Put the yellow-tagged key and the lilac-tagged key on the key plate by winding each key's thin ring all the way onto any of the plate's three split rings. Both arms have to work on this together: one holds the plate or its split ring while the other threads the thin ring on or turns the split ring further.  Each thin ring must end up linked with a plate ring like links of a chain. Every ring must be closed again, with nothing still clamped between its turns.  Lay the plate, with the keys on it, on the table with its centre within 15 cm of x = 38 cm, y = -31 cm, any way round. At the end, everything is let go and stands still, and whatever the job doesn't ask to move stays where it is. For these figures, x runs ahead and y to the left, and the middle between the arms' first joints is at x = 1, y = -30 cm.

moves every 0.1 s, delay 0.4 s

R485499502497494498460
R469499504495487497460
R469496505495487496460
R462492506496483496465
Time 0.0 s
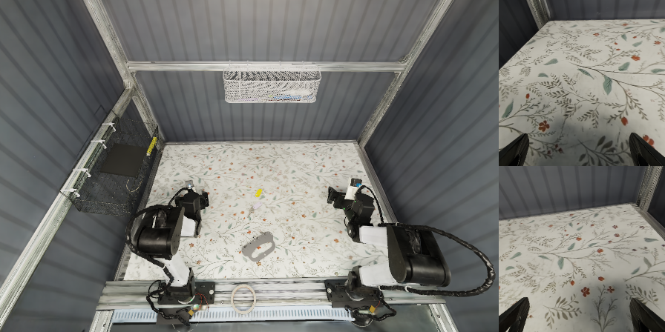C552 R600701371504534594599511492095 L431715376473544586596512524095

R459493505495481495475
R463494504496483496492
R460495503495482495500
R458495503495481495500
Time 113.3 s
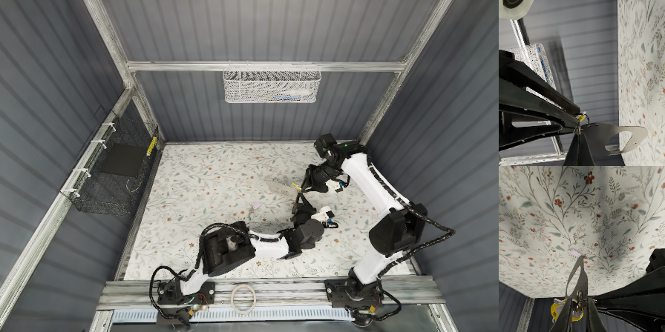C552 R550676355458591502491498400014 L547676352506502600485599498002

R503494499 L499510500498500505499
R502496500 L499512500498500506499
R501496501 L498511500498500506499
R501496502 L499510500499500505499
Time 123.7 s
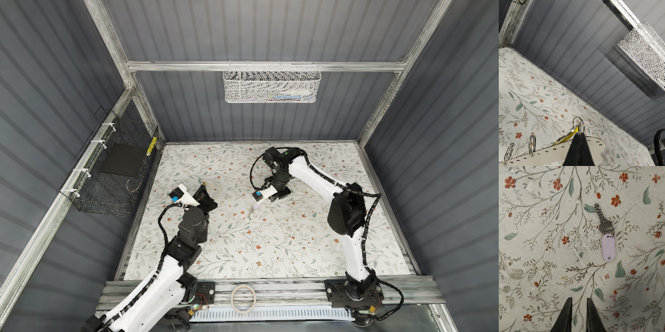C552 R520700358479597488446499584014 L456663353495508600577437509001

R486516501505491493500
R491514501504492493500
R493511502504493494500
R490512503504492494500
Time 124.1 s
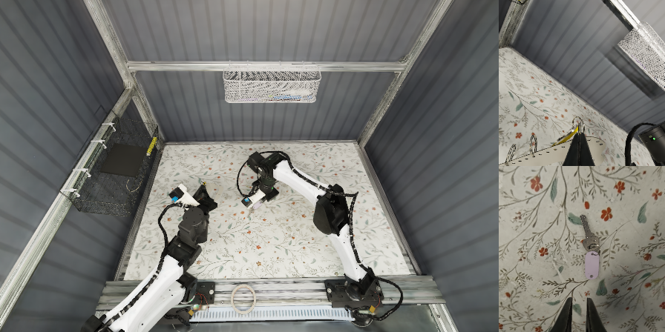C552 R510707360487599494436496577014 L456663353495508600577437509001

R490513499503492494500
R492513498502493494500
R494511498501494494500
R495509499501495495500
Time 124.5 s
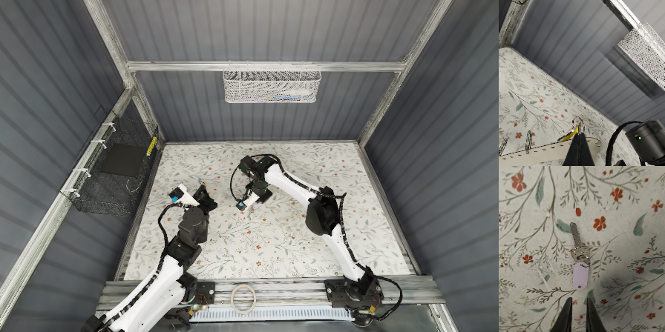C552 R505710362492600499430495572014 L456663353495508600577437509001

R496510499501495495500
R497510496501494495500
R498509497501495495500
R499507497500496496500
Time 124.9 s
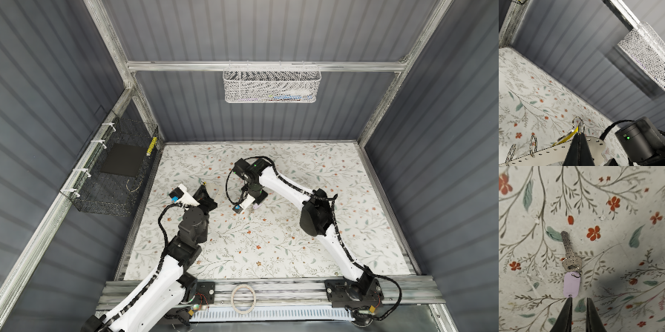C552 R502712362495600502427495569014 L456663353495508600577437509001

R500506498500497497500
R502505498499497497500
R502505497499497497500
R501505497499497497500
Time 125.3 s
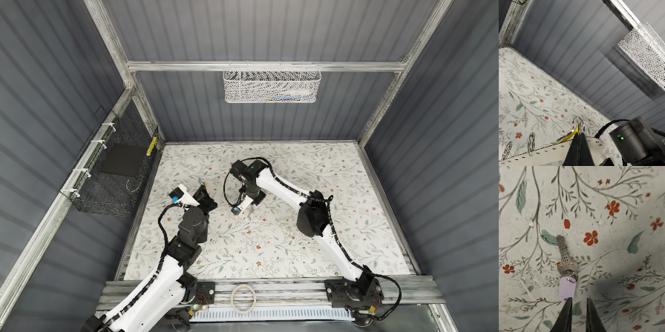C552 R501714362497600503425496567014 L456663353495508600577437509001

R501505498499498498500
R500504498
R500502498
hold
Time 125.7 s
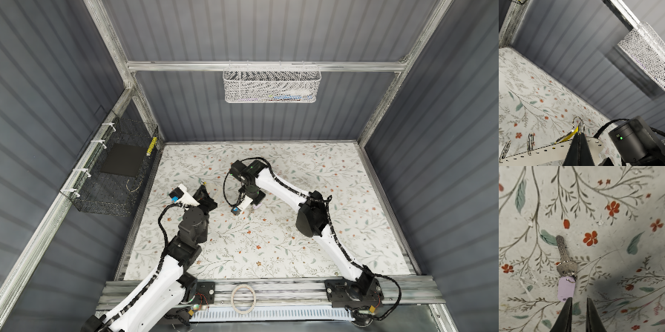C552 R501714362498600503425497566014 L456663353495508600577437509001

hold
hold
hold
hold
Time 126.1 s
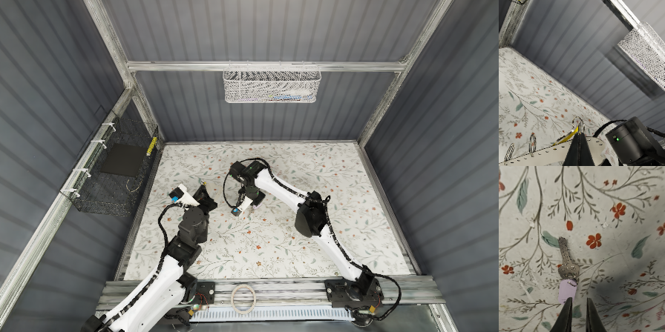C552 R501715361499600502424498565014 L456663353495508600577437509001

hold
hold
hold
hold
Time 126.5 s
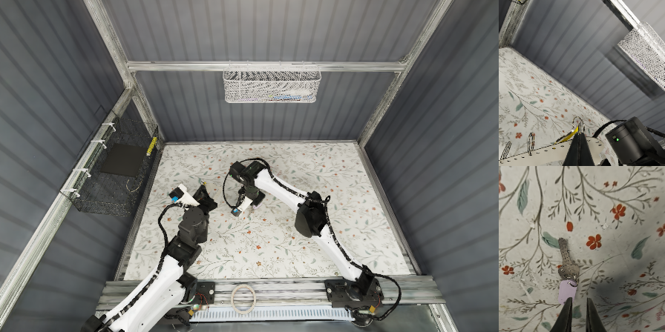C552 R501715361499600502424498565014 L456663353495508600577437509001

hold
hold
hold
hold
R501503500500499499500 L500495500503500492499
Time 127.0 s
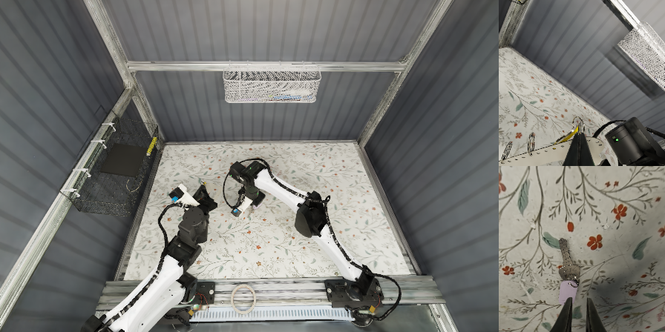C552 R501715361499600502424498565014 L456663353495508600577437509001

R501508499499498498500 L500490500505499485499
R502512498499497498500 L500486499508499479499
R502515498498497497500 L499485499509499475499
R501515499499497498500 L499484499509500473499
R499511501 L499485499509500473499
R498508501 L499485498509501472499
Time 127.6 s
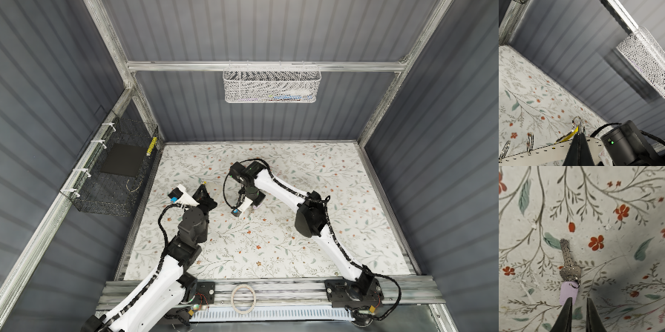C552 R501716361500600502423499564014 L456662354495506600573432507001

R497505502 L499484498509501472499
R496500504 L499485498509501472499
R496499504 L500485499509502472499
R497499503 L499485499510502472499
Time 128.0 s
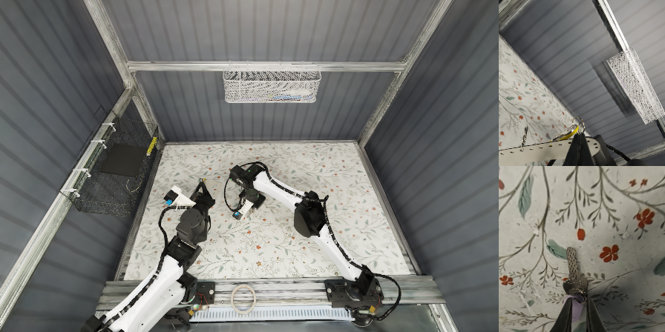C552 R503722360503600498422504563014 L456657354495498600552415501001

R498499502 L498484498510502472499
R498499502 L499489498507502479499
R498498502 L499490498506502480499
R498498502 L499491499506502482499
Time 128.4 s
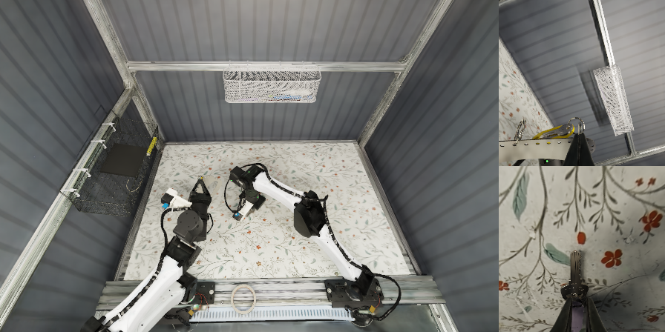C552 R502722360503600499422503563014 L455652353495491599531405493001

R498498502 L499491499506503482499
R498498502 L500490499506503482499
R498498502 L500491499506503482499
R498498502 L501492500506504482499
